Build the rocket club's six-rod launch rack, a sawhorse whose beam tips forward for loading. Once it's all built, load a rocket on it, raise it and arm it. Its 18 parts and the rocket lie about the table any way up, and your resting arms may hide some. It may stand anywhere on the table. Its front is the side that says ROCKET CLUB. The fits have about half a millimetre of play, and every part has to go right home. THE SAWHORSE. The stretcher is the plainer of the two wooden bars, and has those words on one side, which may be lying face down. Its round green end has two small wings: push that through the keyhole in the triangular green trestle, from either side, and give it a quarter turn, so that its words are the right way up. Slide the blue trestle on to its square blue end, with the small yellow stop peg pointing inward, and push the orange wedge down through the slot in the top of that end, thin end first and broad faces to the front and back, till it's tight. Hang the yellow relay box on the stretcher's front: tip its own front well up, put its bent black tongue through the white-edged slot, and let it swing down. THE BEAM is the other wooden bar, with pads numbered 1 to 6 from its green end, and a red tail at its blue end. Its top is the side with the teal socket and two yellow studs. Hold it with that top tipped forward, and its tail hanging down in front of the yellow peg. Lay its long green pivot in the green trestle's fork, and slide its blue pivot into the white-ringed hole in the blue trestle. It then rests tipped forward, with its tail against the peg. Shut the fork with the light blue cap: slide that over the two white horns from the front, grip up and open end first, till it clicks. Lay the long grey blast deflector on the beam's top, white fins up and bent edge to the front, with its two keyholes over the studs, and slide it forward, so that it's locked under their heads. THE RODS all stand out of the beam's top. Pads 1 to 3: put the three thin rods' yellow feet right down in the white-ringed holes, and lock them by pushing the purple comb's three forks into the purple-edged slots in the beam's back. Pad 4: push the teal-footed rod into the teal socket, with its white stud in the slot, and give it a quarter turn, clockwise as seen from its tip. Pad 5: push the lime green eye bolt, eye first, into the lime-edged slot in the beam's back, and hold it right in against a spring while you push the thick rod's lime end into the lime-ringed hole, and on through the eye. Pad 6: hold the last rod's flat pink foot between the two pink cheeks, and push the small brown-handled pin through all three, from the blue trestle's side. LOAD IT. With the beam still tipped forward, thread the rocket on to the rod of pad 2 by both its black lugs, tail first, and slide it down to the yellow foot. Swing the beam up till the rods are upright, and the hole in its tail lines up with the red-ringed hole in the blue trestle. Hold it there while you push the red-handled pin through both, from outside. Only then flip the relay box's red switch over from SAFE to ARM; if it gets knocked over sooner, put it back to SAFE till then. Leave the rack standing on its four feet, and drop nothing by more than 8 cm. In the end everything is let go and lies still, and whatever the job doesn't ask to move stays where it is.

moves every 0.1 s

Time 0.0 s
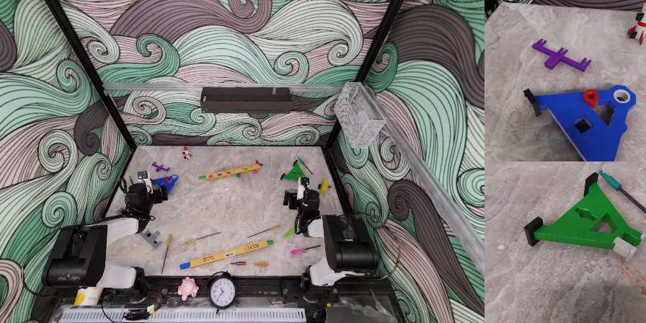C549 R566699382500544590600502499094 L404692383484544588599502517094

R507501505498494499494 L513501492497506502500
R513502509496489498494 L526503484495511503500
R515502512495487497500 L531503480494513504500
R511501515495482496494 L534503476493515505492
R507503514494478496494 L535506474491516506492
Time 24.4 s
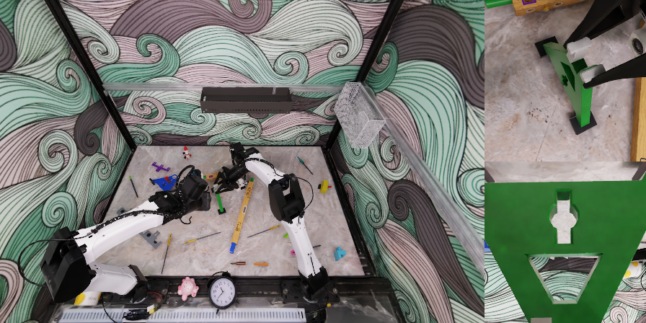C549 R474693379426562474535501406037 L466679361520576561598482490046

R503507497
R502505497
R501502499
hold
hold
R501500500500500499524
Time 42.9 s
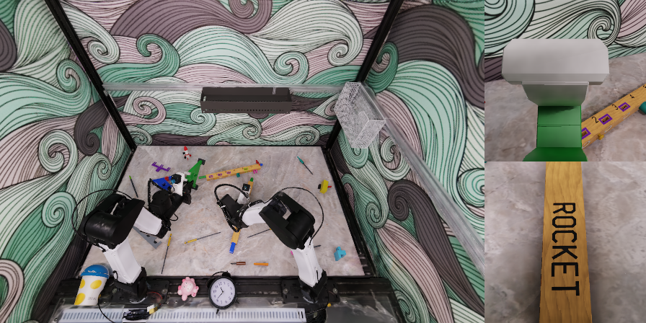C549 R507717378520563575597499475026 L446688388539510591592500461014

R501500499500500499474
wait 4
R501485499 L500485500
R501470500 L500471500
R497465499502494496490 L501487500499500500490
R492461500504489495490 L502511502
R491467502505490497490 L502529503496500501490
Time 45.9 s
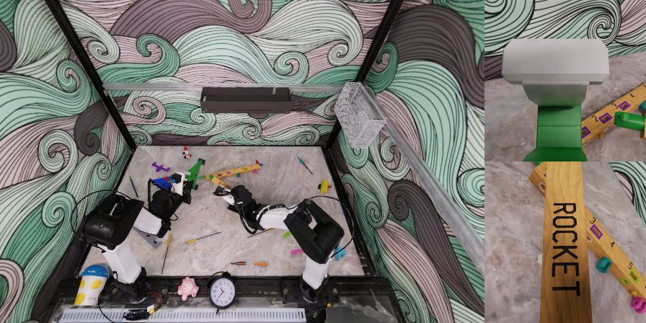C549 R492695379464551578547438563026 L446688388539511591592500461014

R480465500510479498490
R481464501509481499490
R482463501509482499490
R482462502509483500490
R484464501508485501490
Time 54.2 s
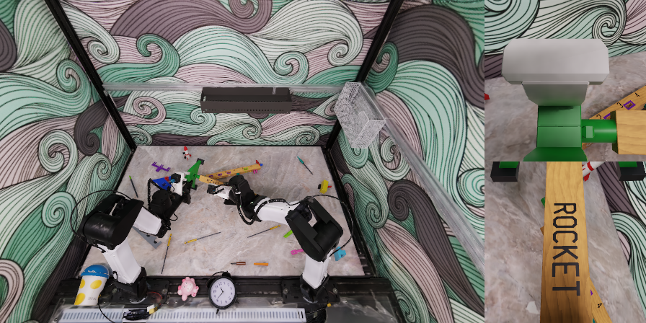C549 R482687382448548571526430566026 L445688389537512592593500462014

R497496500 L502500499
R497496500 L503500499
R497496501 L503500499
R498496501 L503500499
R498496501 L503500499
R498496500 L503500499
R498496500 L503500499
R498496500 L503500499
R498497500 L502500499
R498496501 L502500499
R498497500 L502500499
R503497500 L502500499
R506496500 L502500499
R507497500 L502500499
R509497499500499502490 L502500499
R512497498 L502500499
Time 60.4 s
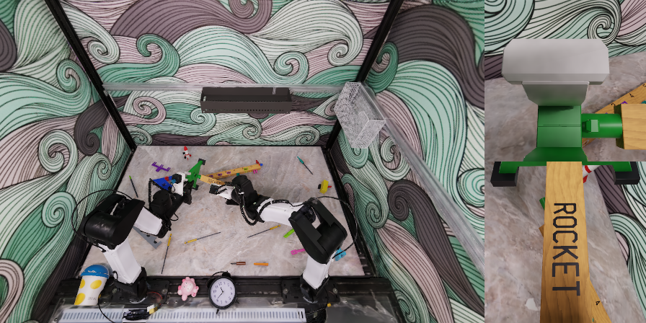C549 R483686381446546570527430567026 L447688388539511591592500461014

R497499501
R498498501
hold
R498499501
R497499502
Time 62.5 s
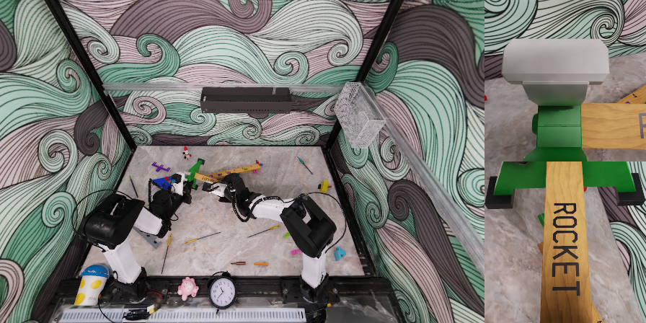C549 R476686384447546571527430566026 L446688388538511592593500462014

R498500501
L502500499
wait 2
R500499501508500496490 L501498499492501503490
R500499501515500493490 L502496498485502506490
R500498502521500491490 L502494498479502509490
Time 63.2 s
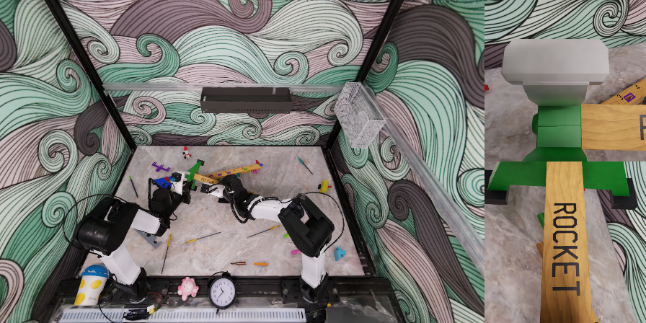C549 R475686384448544573525426562026 L445688388536519591593499463014

R502496502525500491490 L503492499477502510490
R503499502526500489490 L504497498475502511490
R503503500526500487490 L504501495472502511490
R502502498527500486490 L503501494472501511490
R502499497527499487490 L503498492472501511490
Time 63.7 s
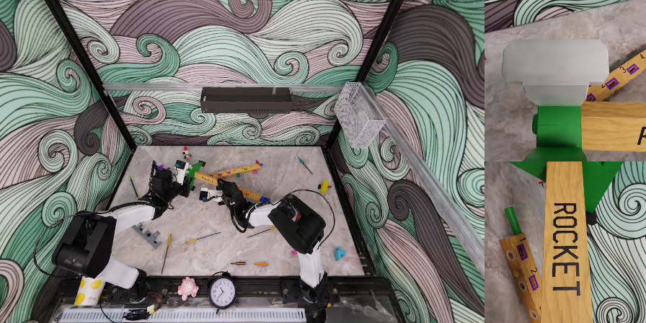C549 R476686385453526585516408537026 L446686390533549580592500462014

R501497496528499487490 L502494492473500511490
R501495496528499487490 L502493492474500511490
R501496495527499487490 L503494492473500511490
R502499494526499486490 L504498491472500510490
R501500493519499489490 L503501489479499507490
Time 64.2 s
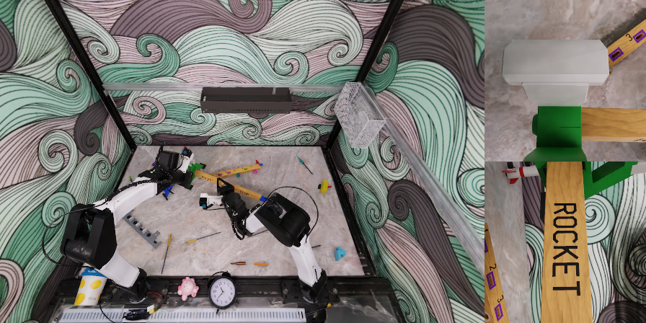C549 R476685386456504590505400507026 L446682392525574562592502461014

R501499492512498492490 L501501486486499504490
R500499491507498494490 L500501486492499501490
R501499493504498496490 L502499488494500501490
R502498495504499498490 L503497490495500501490
R502499495503499498490 L503497491496501501490
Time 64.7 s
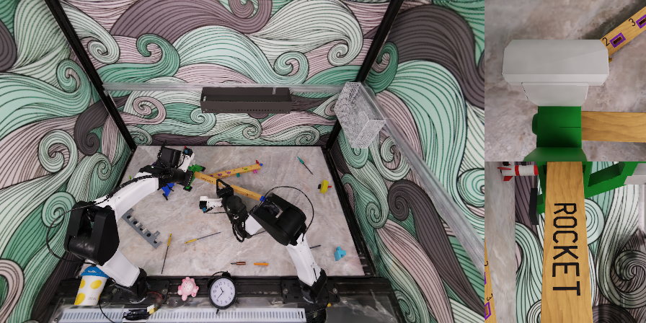C549 R475685385455500590499400500026 L446683391523578557593500462014

R502499496 L502499492496501501490
R501501497 L501500493
L501500495
L501500496
L501500498
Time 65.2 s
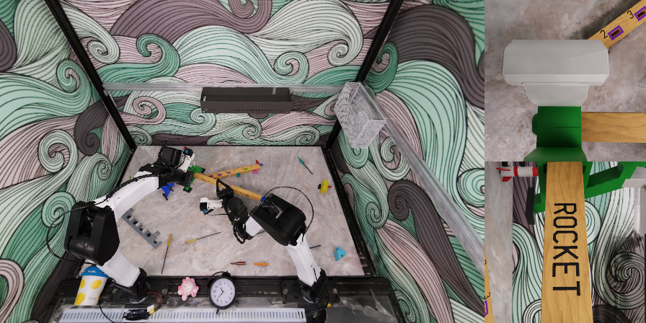C549 R475685384455499589498400498026 L446683389522580555593500462014

L501500498
L502499498
L502499498
L501499499
L502499499
L501499499
L501499499
L501499499
L501499499
R499500501500500501524
R499500500500500500524
R499500501500500500522
L497496505503498499490
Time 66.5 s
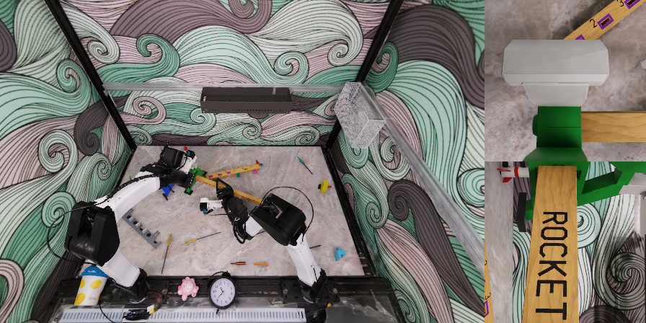C549 R475685383454499589498400498049 L448684387524582552592499460014

L495495507504497499490
L495495507504498499490
R504500490 L496496506503498499490
R510500480 L498497505503499500490
R515501471 L497498505
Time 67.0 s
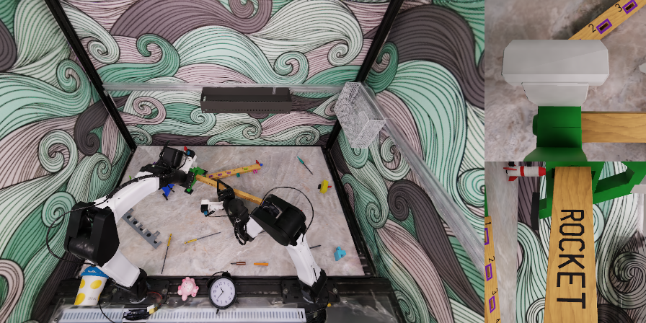C549 R477688381454502589496400500049 L448683388524581553591499460014

R516495466 L497499504
R511486476503500504500 L497500503
R508485488503501504500 L497500502
R514478487502502504500 L498502500
R522473479502502503500 L498503499
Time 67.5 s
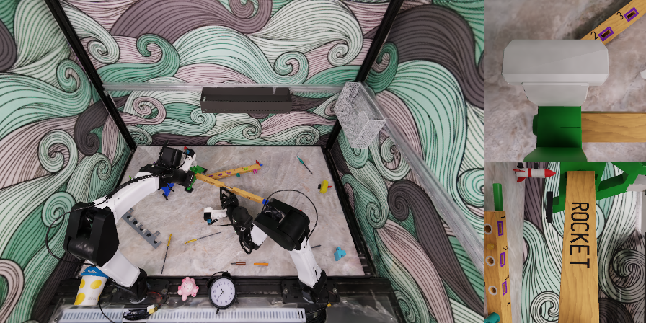C549 R481687373454501589496400499049 L448682389524580555592499460014

R528467471502501503500 L498502499
R520474477
R521480477 L497508495499495500490
R523485475 L494516491499491499490
R528484470498501498500 L493523487499488499490
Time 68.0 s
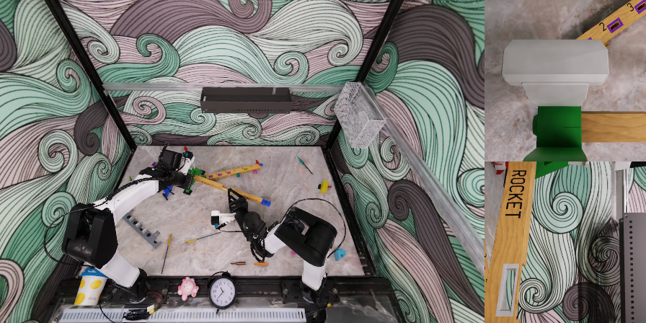C549 R490675364453497588499400496049 L445686386521581555594500465014

R521485477 L495517491499489499490
R512495488498501498500 L494518490501486498490
R506509495496501496500 L494520488503484497490
R504515497496501495500 L496515490503487498490
R504511497497501497500 L495516489503486498490
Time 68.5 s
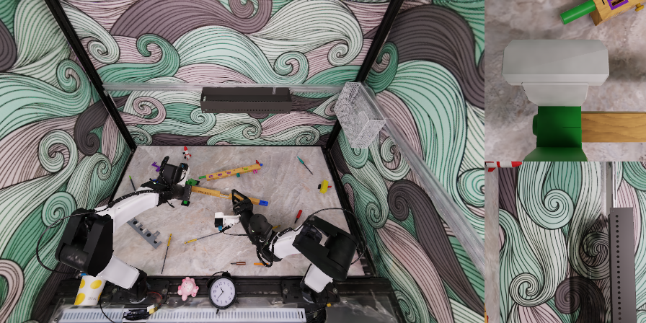C549 R493671360453497588500400496049 L441696379513582556598499480014

R504508497498501498500 L495512493504486498490
R504508497498501498500 L494513491505486497490
R503506497 L496508495504489498490
R502503498 L496506497504490498490
L497504498504492499490
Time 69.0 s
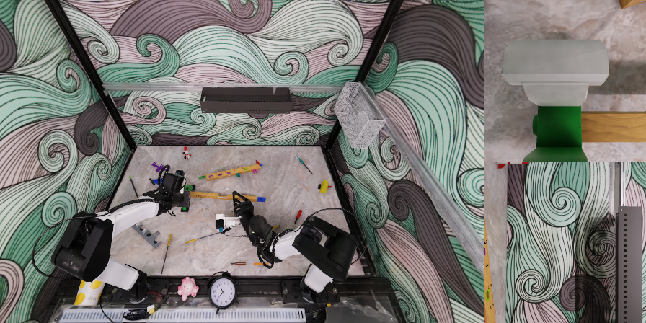C549 R494673359454500589497400498049 L439701375507580559600497493014

R501498499 L497505497504492499490
R500497499 L497505496503493499490
R500498499 L497505497502494499490
L497504497502494500490
L498504497503494500490
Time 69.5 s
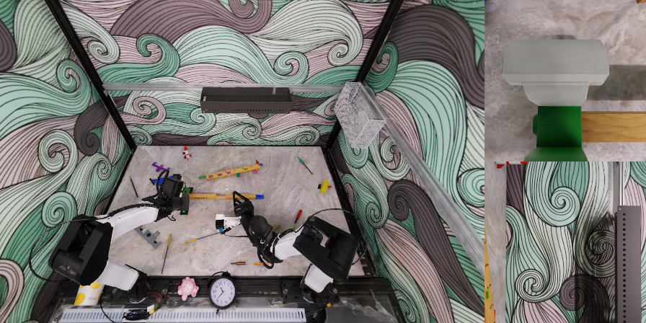C549 R494673359454499589498400498049 L437703373504579561600496499014

L498505497503494500490
L499504498502496500490
L499501501502497500490
L500499502502498501490
L500499502
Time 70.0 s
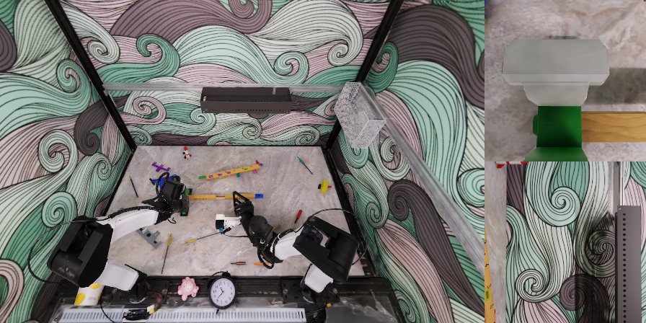C549 R494673359454499589498400498049 L437704372503579562600495502014

hold
hold
hold
hold
hold
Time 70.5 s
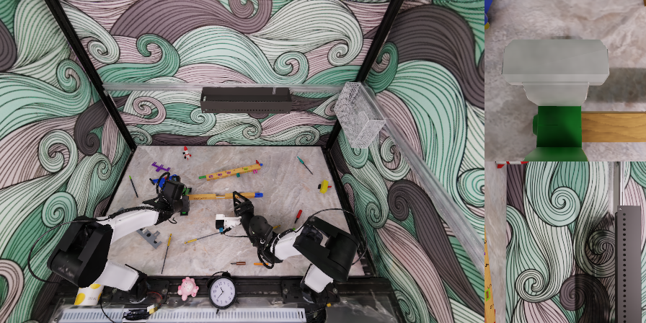C549 R494673359454499589498400498049 L437704372501578563600496503014

hold
hold
hold
hold
L501505500499500502490
L502507501499499503490
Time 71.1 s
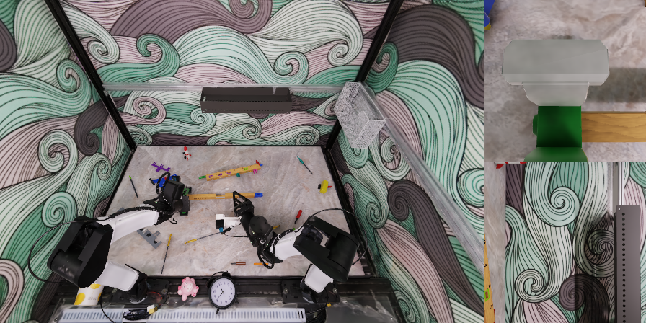C549 R494673359454499589498400498049 L437704372501577563600497503014

L502510501499499505490
L501511502499498506490
L499507503500498504490
L498503503
L497503502
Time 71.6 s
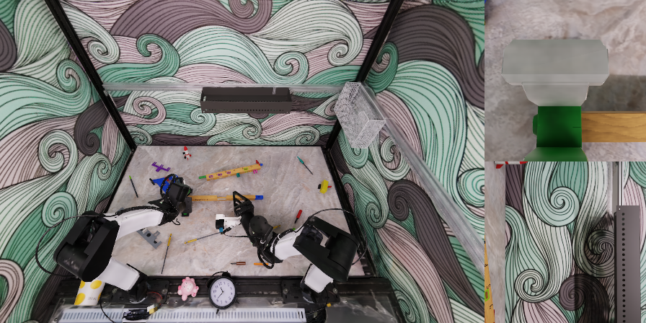C549 R494673359454499589498400498049 L438706372497577563600501504014

L497502501
L497502501
L498503501
L498502501
L498502500
L498502500
L498502499
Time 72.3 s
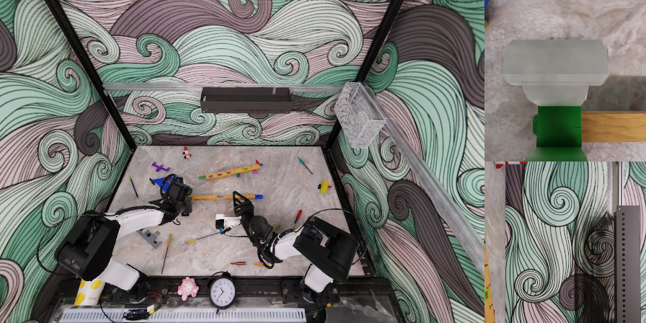C549 R494673359454499589498400498049 L438706372496577564600501504014

L499502499
L500502498
L500502498
L499502498
L499502498
L499501498499501501525
L500502498499501501525
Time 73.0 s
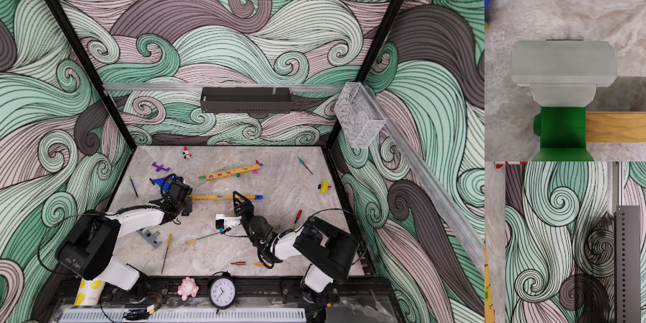C549 R494673359454499589498400498049 L438706373496577564600502505027

L500502498499501501521
L499503497
L499503497
L499503497
L499503497
L499492488
L500480479
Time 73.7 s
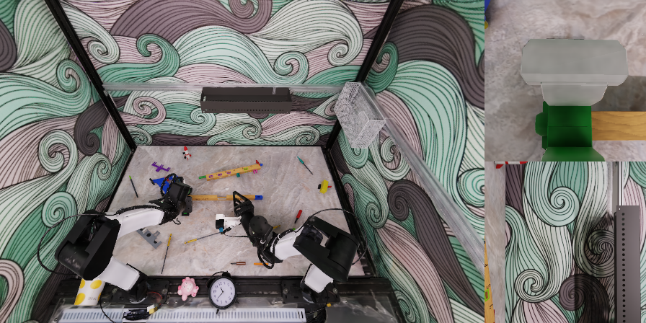C549 R494673359454499589498400498049 L438706372495577563600502504038

L498473473497503500500
L496470472497505499500
L493480473493511499500
L495489473489518499500
L497491473489524497500
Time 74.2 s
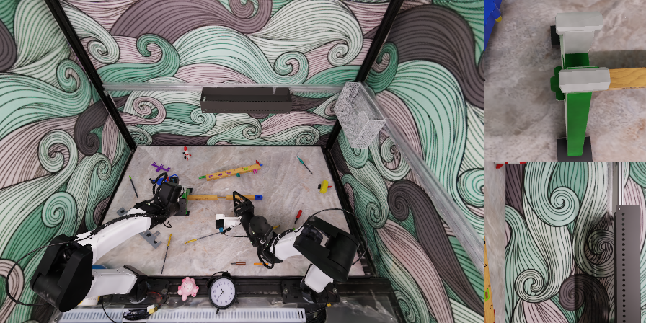C549 R494673359454499589498400498049 L436696364501579561600502497038

L501489472491527496500
L506484471494530494500
L509482470496531493500
L510480473497530493500
L510478478499529493500
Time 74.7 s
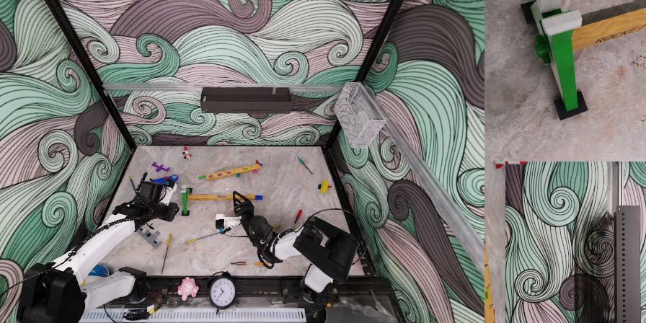C549 R494673359454499589498400498049 L433691356519583552595496471038

L510474491499527494500
L508472502499524496500
L506473516498520499505
L504476523496517502505
L502483520496513502500
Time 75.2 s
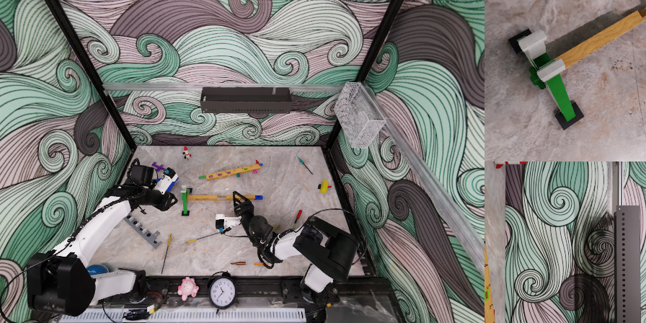C549 R494673359454499589498400498049 L433681362531584544586495449042

L499488522496510503500
L496493525495509504500
L495494532494508504500
L496496522496506503500
L494499521496506504507
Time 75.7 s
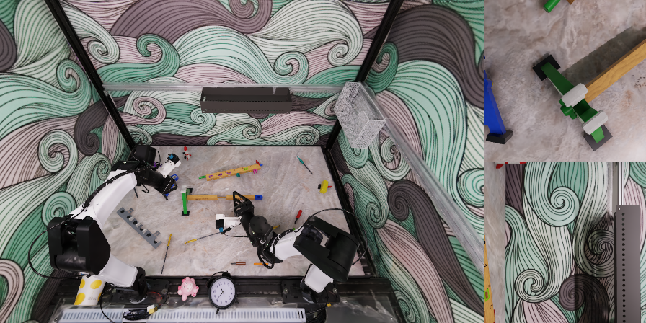C549 R494673359454499589498400498049 L431678376529588537582498443044

L492502523495506505507
L489503535495506505500
L491505524495505504500
L490509520495505504500
L490511521494506504500
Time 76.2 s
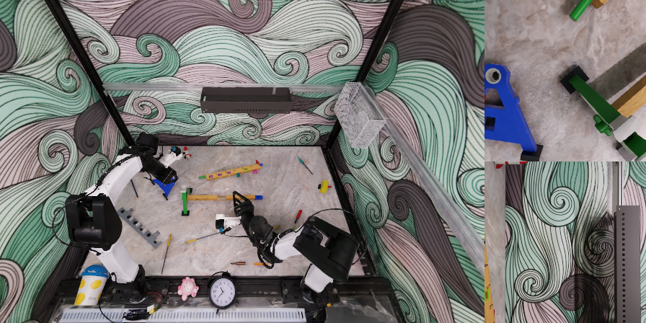C549 R494673359454499589498400498049 L427680388524592532579501439049

L488513530494506505500
L490513521495505504500
L489517516493505504507
L488519516493506504507
L486521524494506504500
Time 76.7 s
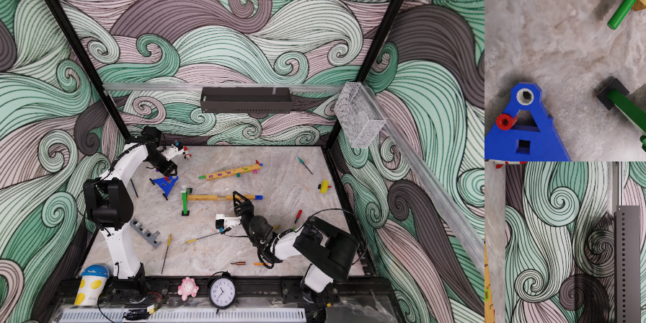C549 R494673359454499589498400498049 L423686401519594527576503435055

L488520516493505503500
L490520508493505502500
L493516504494504501500
L493515504495504501500
L494515504495504501500
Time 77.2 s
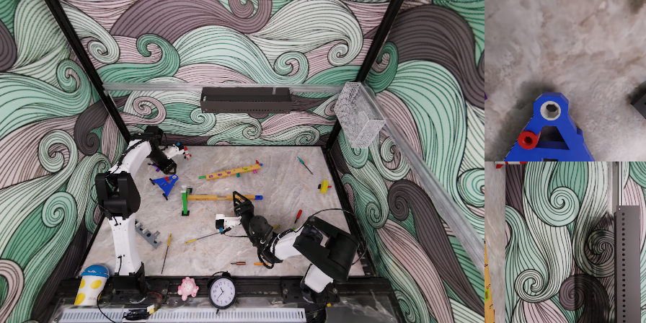C549 R494673359454499589498400498049 L419693408515596522573504432055

L494514503495503500500
L496512501495503500500
L497510499495502499500
L497509499496502499500
L497509499496502499500
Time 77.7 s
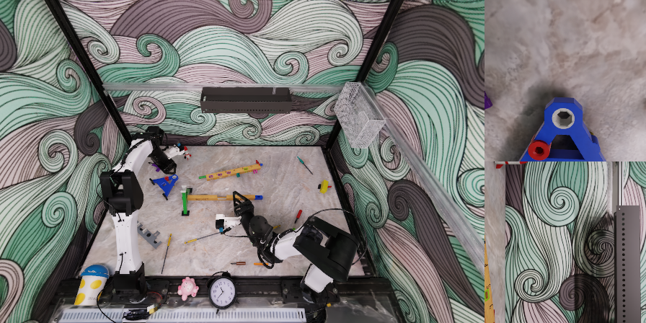C549 R494673359454499589498400498049 L417697410514597519571504430055

L497510499496502499500
L498509498496502499500
L499507496496501499500
L500504495497501498500
L500503496497501498500
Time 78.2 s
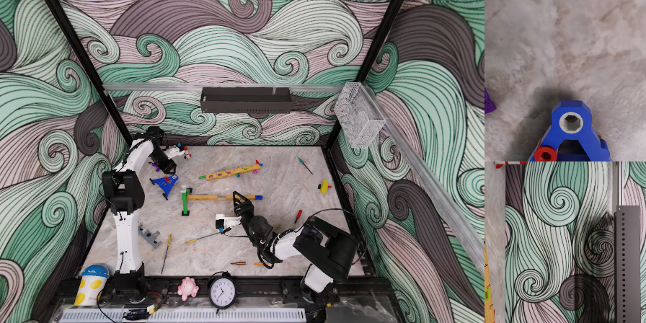C549 R494673359454499589498400498049 L416699412513597518571504429055

L501503496497501498500
L501503496497501498500
L501503495497501498500
L501503496498500498500
L502501498
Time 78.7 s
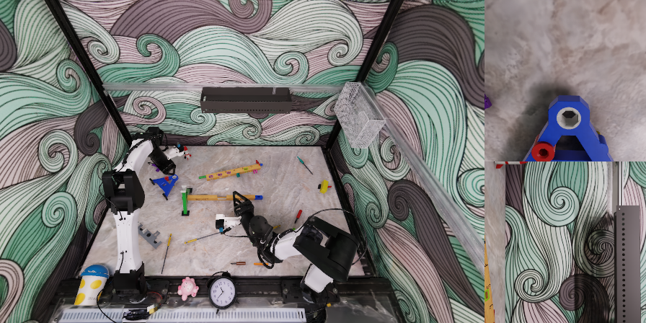C549 R494673359454499589498400498049 L415699411513598516570502429055

L503500499
L503500500
L502500500
L501501500
hold
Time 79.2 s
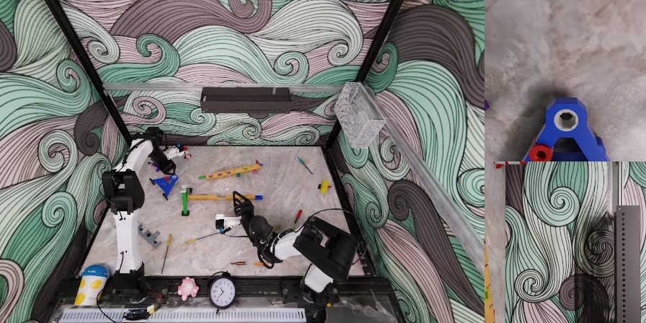C549 R494673359454499589498400498049 L416699411515598516570501429055

hold
L504514501
L507524503499501500500
L506525502
L505524506
L506522506
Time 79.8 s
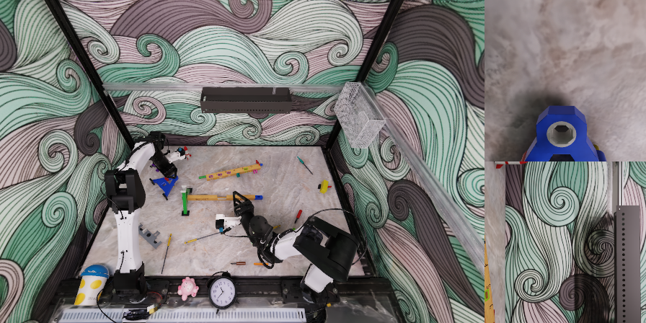C549 R494673359454499589498400498049 L416705410515598513570499429055

L507521507
L506517506
L506515505
L506513504
L506513504
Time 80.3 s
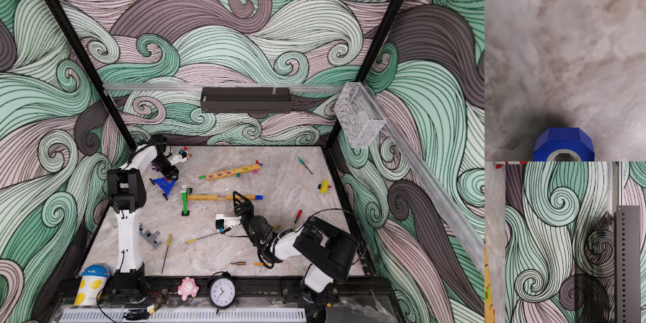C549 R494673359454499589498400498049 L417711411515598514570499429055

L506514503
L506514503
L506514502
L505512503
L505510502
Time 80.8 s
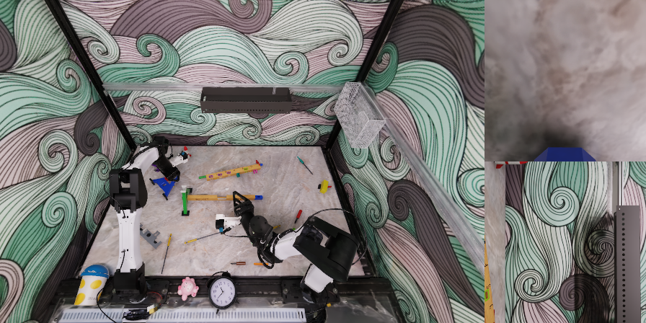C549 R494673359454499589498400498049 L417714412515598514570500429055

L505507501
L505505501
L505504500
L505504500
L504504500
